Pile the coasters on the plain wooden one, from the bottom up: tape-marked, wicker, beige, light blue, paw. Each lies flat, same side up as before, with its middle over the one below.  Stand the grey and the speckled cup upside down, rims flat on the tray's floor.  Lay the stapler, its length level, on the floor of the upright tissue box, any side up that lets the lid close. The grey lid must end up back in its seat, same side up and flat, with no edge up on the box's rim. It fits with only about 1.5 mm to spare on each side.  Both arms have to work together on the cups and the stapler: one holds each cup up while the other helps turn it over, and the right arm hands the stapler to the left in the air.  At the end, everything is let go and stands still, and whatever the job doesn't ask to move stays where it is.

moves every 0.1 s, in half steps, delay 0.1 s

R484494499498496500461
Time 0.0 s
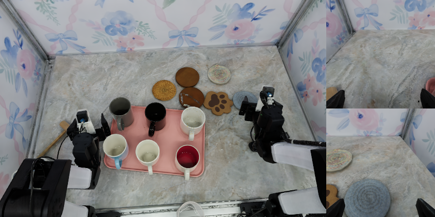C563 R592686354519536591598489484093 L430688334473525593596508526093

R466488498496494500461
R424470496492486499479
R388448498490478499500
R363434502488476501500
R360440498482476501500
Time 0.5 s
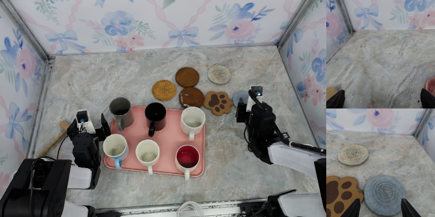C563 R575681353506541591599487499054 L430688334473525593596508526093

R361464488476478498500
R363478482472478496500
R363486482472478494500
R361494484470478494500
R359502484470476494500
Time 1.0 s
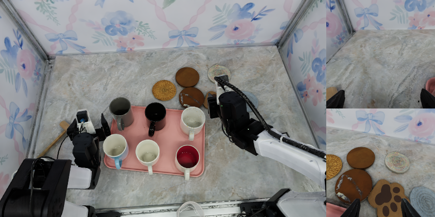C563 R546673352489551586597488520054 L430688334473525593596508526093

R357502483472476494500
R355502483472474496500
R351502483472472496500
R347500481472470498500
R345502479472468496500
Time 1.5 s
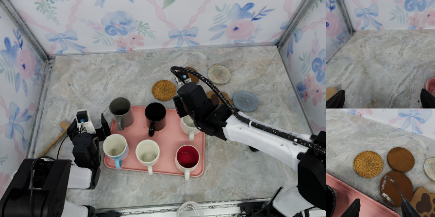C563 R514672351475563573591489540054 L430688334473525593596508526093

R345502477472468496500
R345502475470468496500
R352502473470468496500
R360502470470468494500
R396506468475474492500
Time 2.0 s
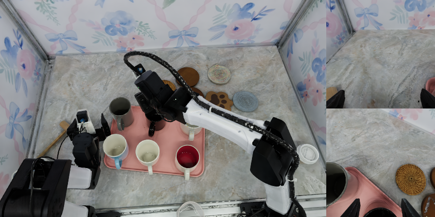C563 R481669350461571558580496560054 L430688334473525593596508526093

R430510469479480490500
R474518470483488489500
R496516478487492491500
R505514482490494493500
R501506490494496496500
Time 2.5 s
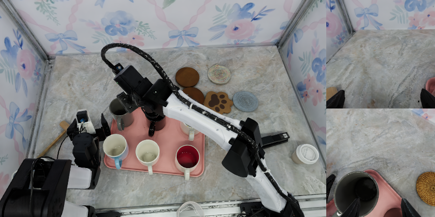C563 R469670347458578547574500567054 L430688334473525593596508526093

R498502494
R498500496
hold
hold
hold
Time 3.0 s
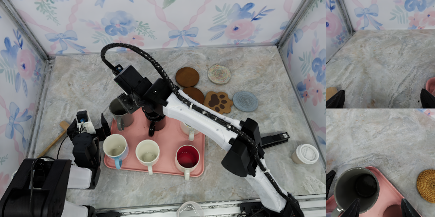C563 R469670346458579545574500568054 L430688334473525593596508526093

hold
hold
hold
R496502504
R492506505
R483518511
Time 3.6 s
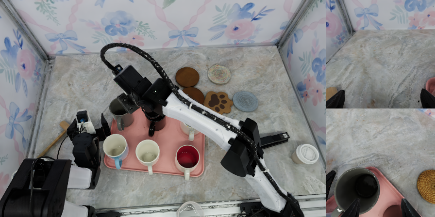C563 R468670347458579545574500568054 L430688334473525593596508526093

R479528516
R474536520
R476540520
R483530515
R491520511
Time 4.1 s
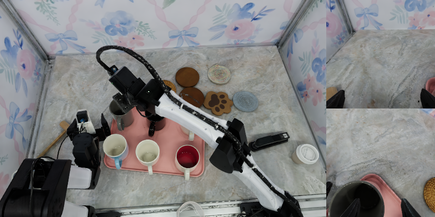C563 R463676350458578545573500568054 L430688334473525593596508526093

R498508506
R504500504
R504500502
R504500502
R504504502
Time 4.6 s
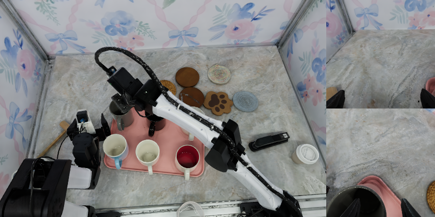C563 R462678351458579545573500568054 L430688334473525593596508526093

R504508502
R502522502
R502530502
R500528504
R498512504505500508500
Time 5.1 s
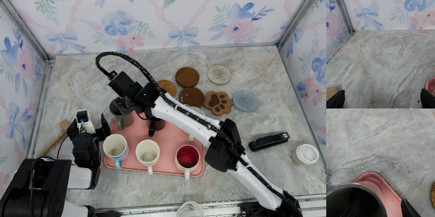C563 R463687350461581543573499568054 L430688334473525593596508526093

R498492504507500509500
R504488502506500506500
R504484502
R508486501
R508486501
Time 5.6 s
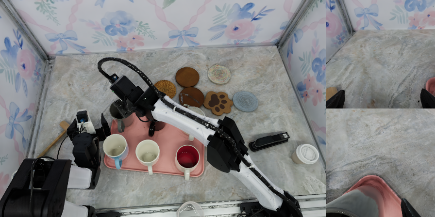C563 R461688351457579544573501568054 L430688334473525593596508526093

R508486501
R506486498502500500460
R506486498502500500460
R508486503502502500465
R506494504502504500481
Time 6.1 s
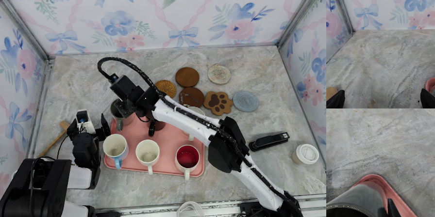C563 R462687350457579544572501569019 L430688334473525593596508526093

R504496504502504500482
R502496504502502500483
R502496504502502500483
R500498504
hold
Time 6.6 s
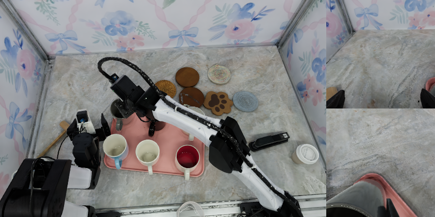C563 R462687350457579544572501569017 L430688334473525593596508526093

hold
hold
hold
hold
hold
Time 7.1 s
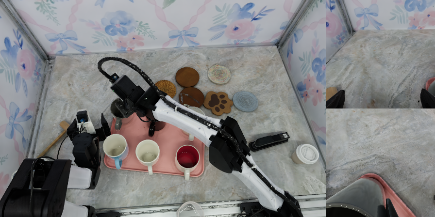C563 R463687350458579545573500569015 L430688334473525593596508525093

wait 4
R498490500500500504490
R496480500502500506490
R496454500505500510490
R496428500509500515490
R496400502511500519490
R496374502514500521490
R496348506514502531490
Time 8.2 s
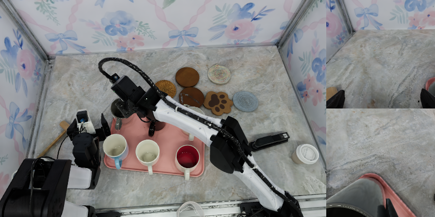C563 R463687350458578545573500568015 L430688334473525593596508525093

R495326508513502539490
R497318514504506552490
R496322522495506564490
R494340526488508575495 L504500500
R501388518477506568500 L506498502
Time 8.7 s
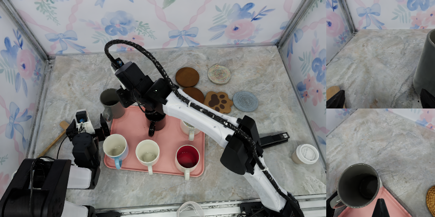C563 R463661354441564550574518565000 L429688334472525593596509527093

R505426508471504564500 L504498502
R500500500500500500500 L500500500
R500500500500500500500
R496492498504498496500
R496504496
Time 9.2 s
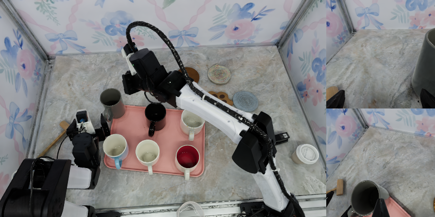C563 R465657358435557549574533559000 L429688334473525593596509526093

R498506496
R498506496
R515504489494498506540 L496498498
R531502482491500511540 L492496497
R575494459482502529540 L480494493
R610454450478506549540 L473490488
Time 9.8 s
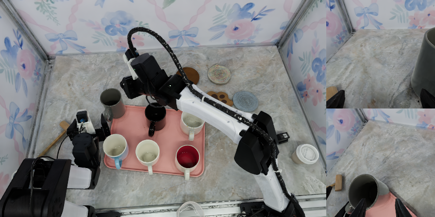C563 R470666354436562544574536557046 L430689334474525593597508525093

R634414446477508568540 L465474483
R632384452478510583528 L467458484
R624392445478508587511 L475440486
R621412437474506584500 L481438485492502503500
R622430429470504580500 L495446490481510507461
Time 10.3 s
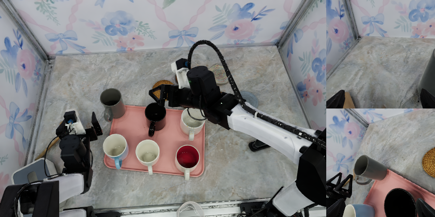C563 R502659343421543543559572537092 L424677331473520594596505527093

R626434427470502580500 L504452496471516508461
R628430425470500578500 L526478502453530511480
R630432423472500578500 L546500505439540514500
R626436423472498574500 L562512505431550517500
R622444421473494572500 L570518499426558519500
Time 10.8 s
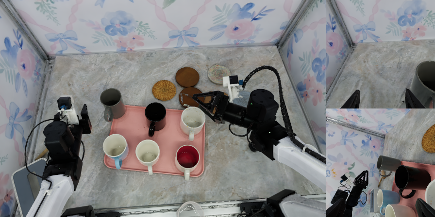C563 R533652331413514548523597513092 L428664335487533594599513509055

R589452432478490559500 L575518495424562519500
R560460442485488545500 L579520492422564518500
R521468455492484525500 L583520486422566518500
R504480468497486514500 L582520478424566519500
R497490480500490506500 L578526472426566519500
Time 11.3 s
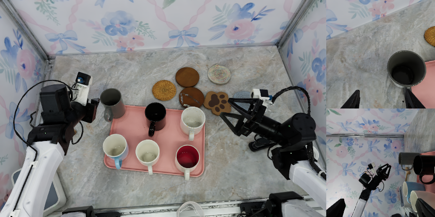C563 R547647324412496547496600502092 L439661341511563577594518471055

R497500486500494504500 L575530467426566519500
R499504490 L569538463429564517500
R501506492 L565542461431562517500
R500506496 L548538453443550514500
R500504498 L534530450455538511500
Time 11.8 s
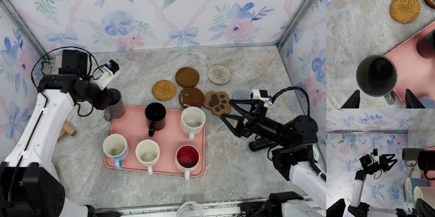C563 R546645322411493544494600502092 L453665346526587541574509434055

L516516447467524506500
L507502454480516503500
L503496464486510501500
L502494470488508501500
L502494474490506501500
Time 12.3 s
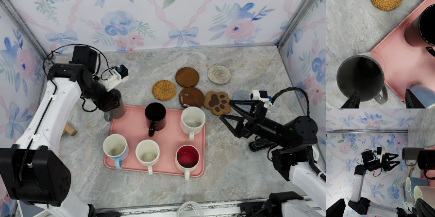C563 R546646322410493544494600502092 L456669342527593527566502425055

L504494476492506499500
L503496480492504499500
L503498482494504500500
L503498490
L500498494
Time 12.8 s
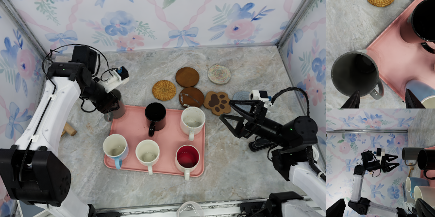C563 R546646322410493544494600502092 L456668339527594522564500423055

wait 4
L502500506
L501504508
L503512516
L506518527
L507526535
L507532539
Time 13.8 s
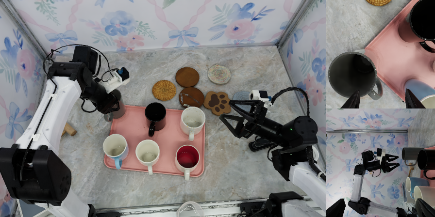C563 R546646322410493544494600502092 L457669340528594521564499423055

L505528534
L504520530
L504510524
L503506518
L501506514
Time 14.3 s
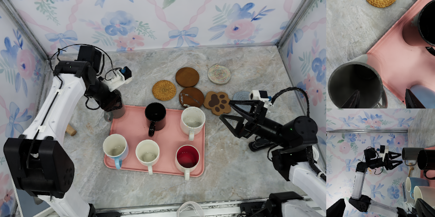C563 R546646322410493544494600502092 L458672343528594521563499422055

L499508512
L501512512
L499514510
L499524508
L500534504
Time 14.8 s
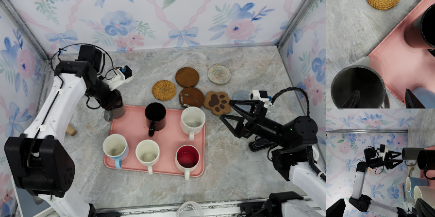C563 R546646322410493544494600502092 L458673345528593523563500422055

L500544500
L498554494496496502500
L498554496496496502500
L498552498
L498542500
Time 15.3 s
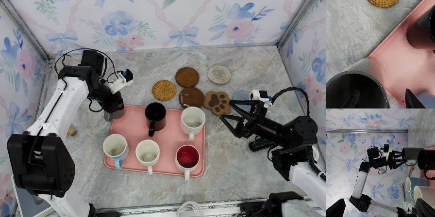C563 R546646322410493544494600502092 L458678345528593523563500422055

L496536498
L496528498
L496522496
L496520494
L495520492494496502500
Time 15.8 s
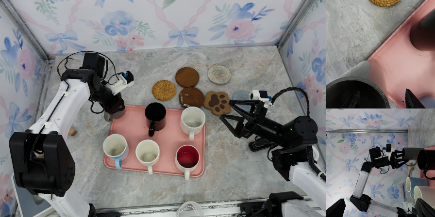C563 R546646322410493544494600502092 L458681346528593524563501423055

L495520492494496502460
L497518492494498502460
L496512494496498502465
L496506498498498502485
L496502500500498502493
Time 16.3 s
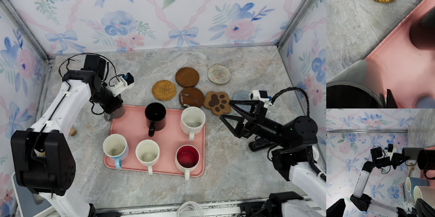C563 R546646322410493544494600502092 L458683345528593522564499423008

L496502500500500502493
L496502500500500502493
L496502500
L496502500
L496502500
L496502500
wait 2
L498492500
L498482500
L498456500
L498432500
L500404502
L505380508508500497493
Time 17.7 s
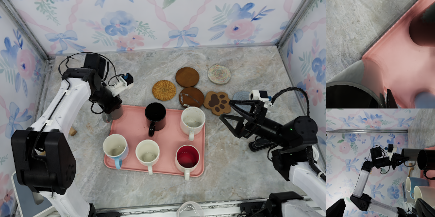C563 R546646322410493544494600502092 L457680344525595518565498424008

L510372503509498489493
L515378493503496482493
L522384476496492468493
L533386462491488453493
L539390455488482439493
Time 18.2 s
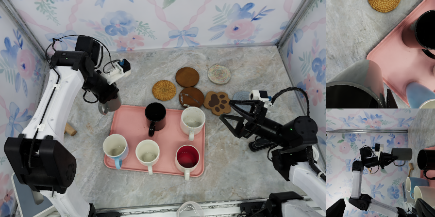C563 R546646322410493544494600502092 L458663344531593520567494426008

L544386451489480433493
L554378452491480427493
L560362452496478423493
L566350453500478422493
L568346451500478420493
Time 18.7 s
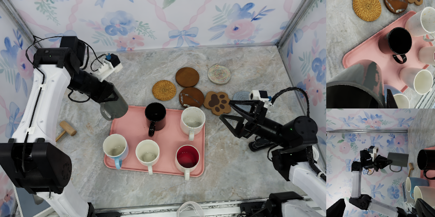C563 R546646322410493544494600502092 L461656338553584514571465439008

L572356447498478418493
L574366449494480417493
L575370457496480417493
L577366468500478416493
L580368472502480414493
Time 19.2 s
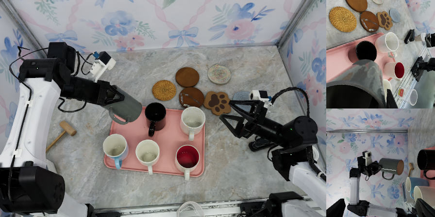C563 R546646322410493544494600502092 L470643330577561521563434460008

L584366476504482414493
L594366483506486412493
L601368487510488413493
L607374496514492417493
L612378502518492421493
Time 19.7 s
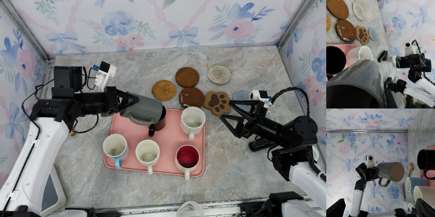C563 R546646322410493544494600502092 L482641327587537533545413480008

R498498502 L618390507521494427493
R494498506 L622402509523492434493
R483498511498502498500 L615410516528492442493
R475494516 L602418528532492450493
R468486522 L572418531533492460494
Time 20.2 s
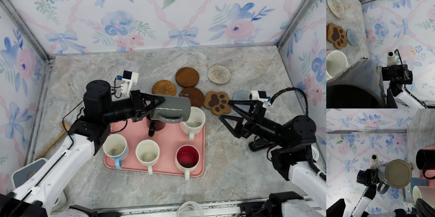C563 R544648322410495544494600499092 L505646329592516537520402491008

R468478528504504500500 L538406527536492469494
R476474528506506500500 L515388515540494473494
R482474523506506500500 L506386504542498477494
R491474517508506501500 L504392498538502481494
R493476514508504501500 L505400492535506483494
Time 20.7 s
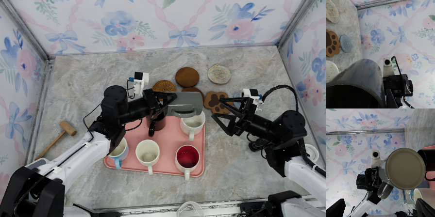C563 R540648325411497545495600498092 L509647333590511543516402492008

R495476510508502501500 L507402490535506483494
R495476508508502501500 L507402490535506483494
R495474508508502501500 L507406490533506484494
R496474506508500501500 L505414490531506486494
R496478504508500501500 L505424490527506488494
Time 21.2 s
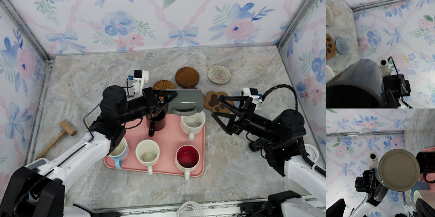C563 R540647326411497546496600499092 L510644333590506543513402488008

R498486502 L501436492523504490494
R498494500 L500456494517502493494
L498478496508500497494
hold
L500508504
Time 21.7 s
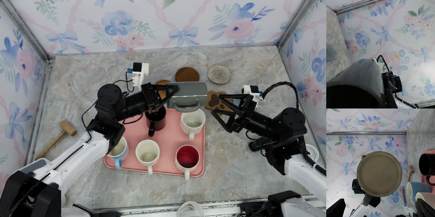C563 R539645326411495546495600501092 L510634332591496541507403475008

L500510504
L500510504
L500510504
L500510504
L500510504
L500510504
L500510504
L500510504
L500510502
L500510502
L500508502
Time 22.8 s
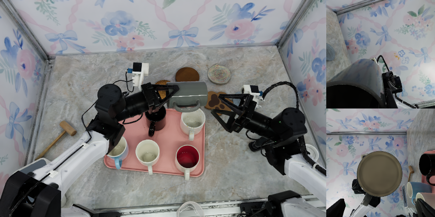C563 R539645326411495546495600501092 L510634332591496541507403476008

L500506500
L500506500
L500504500
L500504500
hold
R498500504
R495500508
R491502517
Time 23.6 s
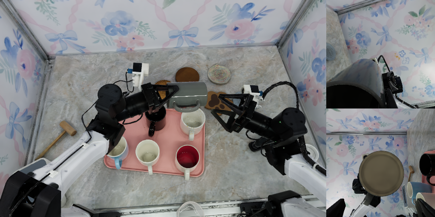C563 R539644326411495545495600502092 L510634332591497541507403477008

R488506529
R485510537
R483508539
R483504539
R483502539
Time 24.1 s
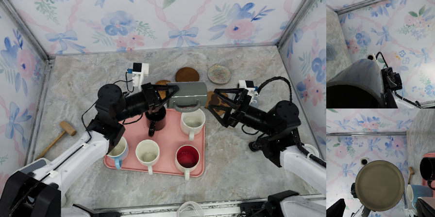C563 R536645331411496545496600500092 L510634332591497541507403477008

R488502531
R492502523
R497504514
R499504508
R500506506
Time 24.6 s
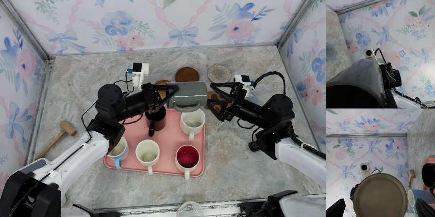C563 R534645336411496545495600501092 L510634332591497541507403477008

R500506504
R500506504
R500506504
R500504502
hold
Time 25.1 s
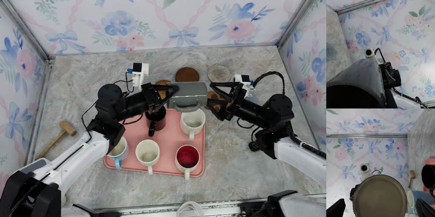C563 R534646336411495546495600501092 L510634332591497541507403477008

hold
hold
R498502500
R496502500
R492502499
R490502499
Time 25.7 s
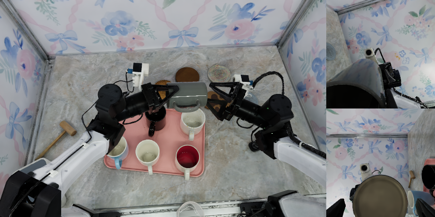C563 R534645336411495545495600502092 L510634332591497541507403477008

R488500501
R488500501
R484498503
R482496503
R476494504
